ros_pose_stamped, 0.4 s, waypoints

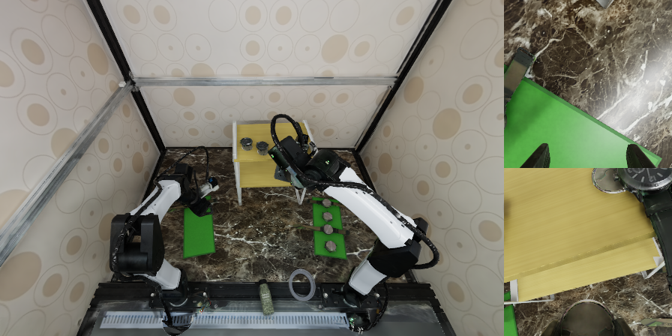R 319 -70 340, 70 1 -72, -17 -97 -18, 39. L 301 238 106, 13 -38 -92, -71 -68 18, 56. Camera -119 53 876, 64 0 -77, 0 -100 1
right_pose: {position: {x: 0.3194, y: -0.0705, z: 0.3399}, orientation: {x: -0.920, y: 0.113, z: -0.372, w: 0.053}}
right_gripper: {position: 0.0385}
left_pose: {position: {x: 0.3005, y: 0.2381, z: 0.1061}, orientation: {x: 0.905, y: -0.372, z: 0.136, w: 0.153}}
left_gripper: {position: 0.0555}

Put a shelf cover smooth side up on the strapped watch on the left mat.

right_pose: {position: {x: 0.2973, y: -0.0368, z: 0.3537}, orientation: {x: -0.898, y: 0.175, z: -0.348, w: 0.203}}
right_gripper: {position: 0.0349}
left_pose: {position: {x: 0.2743, y: 0.2019, z: 0.1490}, orientation: {x: 0.865, y: -0.354, z: 0.239, w: 0.263}}
left_gripper: {position: 0.0549}
